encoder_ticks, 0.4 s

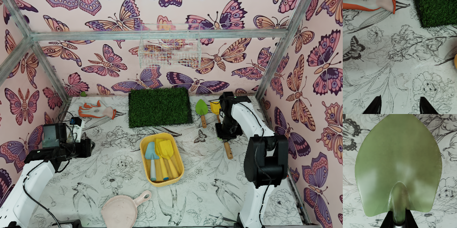R joints 4 112 94 -72 5 2, 372 -291 106, 1 -8 -100, 3 -100 8, 14. L joints 5 67 50 -35 12 5, 320 295 163, 62 -17 -76, -11 -99 13, 46. Camera -107 -40 888, 63 -1 -78, -2 -100 0
2088,3319,3123,1224,2100,2074,14,2102,2813,2622,1652,2189,2102,46

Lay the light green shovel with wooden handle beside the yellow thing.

1939,3393,3165,1237,2114,1932,0,2102,2813,2622,1652,2189,2102,45
